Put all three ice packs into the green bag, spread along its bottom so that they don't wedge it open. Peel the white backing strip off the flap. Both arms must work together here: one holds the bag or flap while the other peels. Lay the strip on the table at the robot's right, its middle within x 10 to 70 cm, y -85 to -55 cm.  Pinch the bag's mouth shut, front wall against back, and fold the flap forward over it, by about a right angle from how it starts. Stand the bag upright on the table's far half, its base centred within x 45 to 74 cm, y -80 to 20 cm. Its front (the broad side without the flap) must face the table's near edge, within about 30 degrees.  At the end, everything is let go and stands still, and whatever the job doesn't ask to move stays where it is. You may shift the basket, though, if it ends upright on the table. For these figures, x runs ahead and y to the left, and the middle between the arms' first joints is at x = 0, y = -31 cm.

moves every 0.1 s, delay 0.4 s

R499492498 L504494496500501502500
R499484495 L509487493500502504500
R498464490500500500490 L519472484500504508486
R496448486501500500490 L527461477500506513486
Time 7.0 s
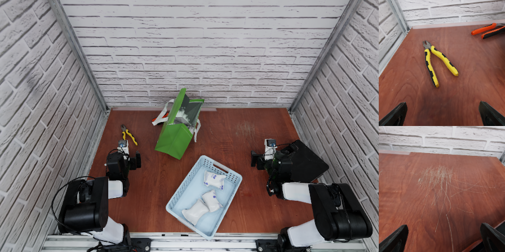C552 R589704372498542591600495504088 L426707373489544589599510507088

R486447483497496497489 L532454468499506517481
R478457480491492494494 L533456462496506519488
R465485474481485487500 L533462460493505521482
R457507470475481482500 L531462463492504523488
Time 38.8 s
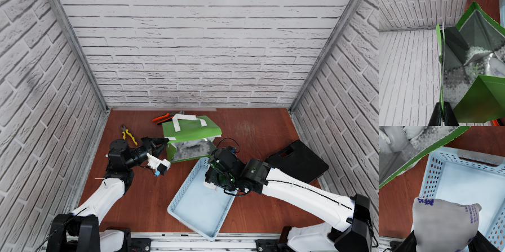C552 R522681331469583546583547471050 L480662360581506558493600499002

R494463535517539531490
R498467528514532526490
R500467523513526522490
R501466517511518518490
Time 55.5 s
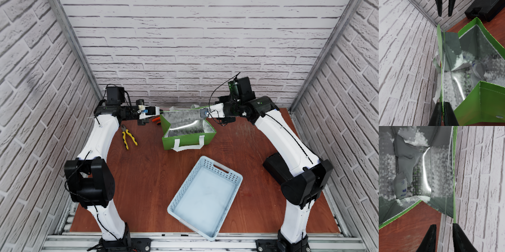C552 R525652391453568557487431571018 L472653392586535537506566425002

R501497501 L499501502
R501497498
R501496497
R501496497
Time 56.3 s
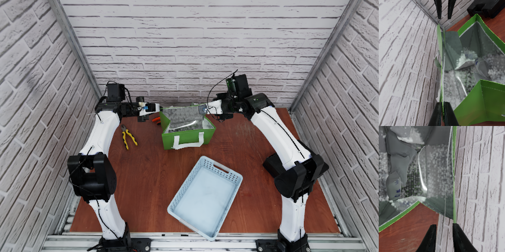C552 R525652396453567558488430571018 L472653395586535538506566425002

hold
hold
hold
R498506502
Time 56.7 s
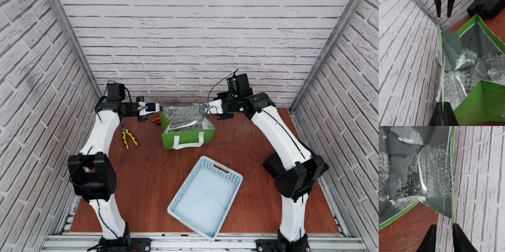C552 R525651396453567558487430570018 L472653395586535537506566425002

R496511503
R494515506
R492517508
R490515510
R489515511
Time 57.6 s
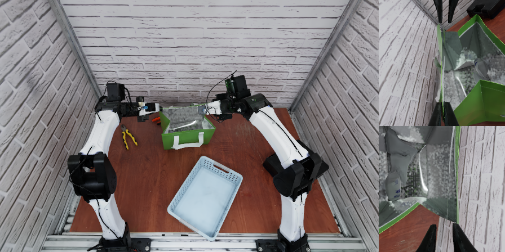C552 R524656398453567557487431571018 L471653395586535537506566425002

R494495502503500501500
R494496502
R495496502
R494496501
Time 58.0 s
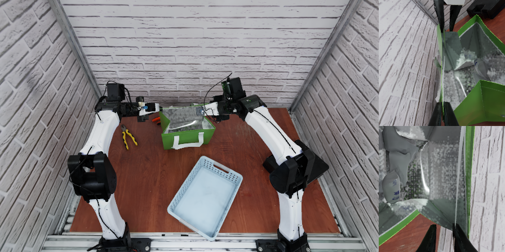C552 R523660401454568556487432572018 L471653395586535537506566425002

R495497501
R497498501
R497498501
R497498501
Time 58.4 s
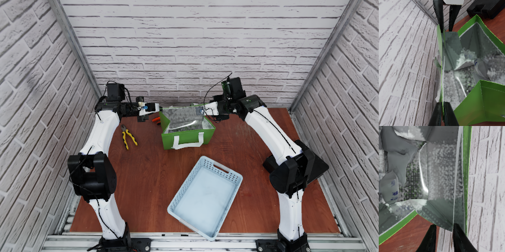C552 R522659401453568557487431571018 L471653395586535537506565425002

R498498501
R498498501
R498499500
R498499500
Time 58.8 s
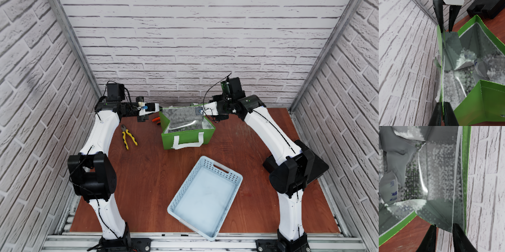C552 R522659401454568557487431571018 L471653395586535537506565425002

hold
hold
hold
L501500500499501500514
L501500500499501500513
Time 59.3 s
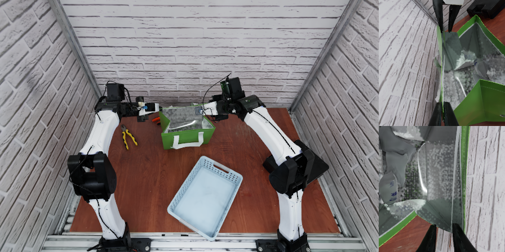C552 R522659401454567558487430570018 L471653395586535537506565425002

L501500499500501500510
R502503498 L501502497
R505505498 L500502497
R505505498 L500502497
R505505499 L500502497
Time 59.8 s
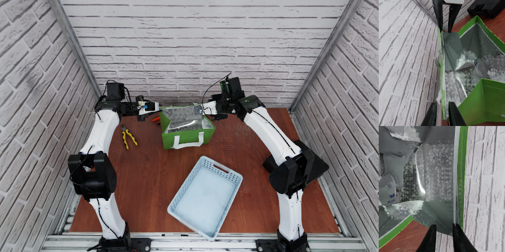C552 R520658402452565559487428569018 L471653396586535537506566425014

R505505498 L500502498
R504504498 L502499497
R502504498 L503496495
R502503498 L504494493
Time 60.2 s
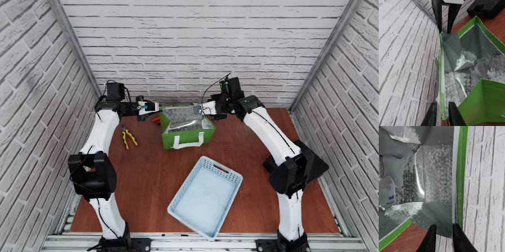C552 R520658401452565559487429569018 L471653395586535537505566425014

R502502499 L504490492
R501501500 L503489492
L503487493
L503488494501499500485
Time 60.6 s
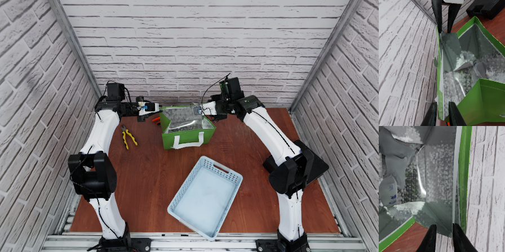C552 R520658401452566558487430570018 L471654395586535536505565424014

L503489495501499500485
L502491495
L502491495
L502491496
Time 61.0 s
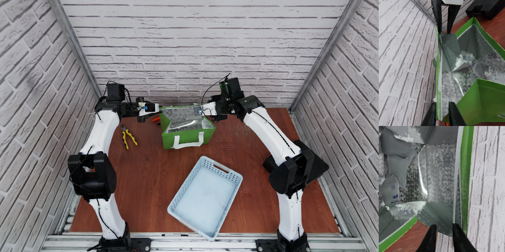C552 R520659400453567557487430570018 L471653394586535536505565424003

R500499502 L502491498
R500497503501501500481 L501492498
R499497503501500500481 L501492499
R500497503501500500495 L501493499
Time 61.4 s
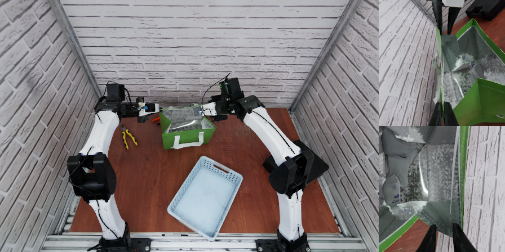C552 R520659400453567557487431571018 L472653394586536536506563423002

L501494501505501500498
L501494501505501500498
L501494501505501500498
L501494502505501500498
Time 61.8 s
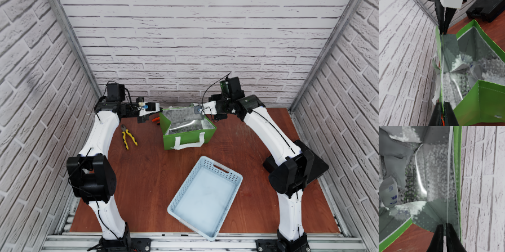C552 R520658401452566558489430571002 L472653393586537536507561421002

L501494502505501500498
L501494501504501500498
L501494501504501500498
L501495500503501500498
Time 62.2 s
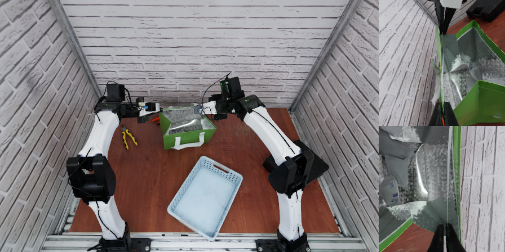C552 R520658401452566558489430571001 L472653393585537537507562422002

R500502499 L500495500503501500498
R500503499 L500496500503501500498
R500503498 L500496500
R500504498 L500497500
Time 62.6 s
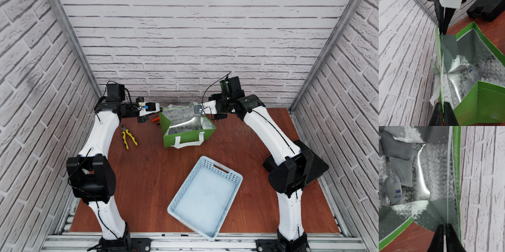C552 R520657402452566558489430570001 L472653393585536537507563422002

R501504499 L500497500
R501504499 L500497500
R501504499 L500497500
R501504499 L500497500
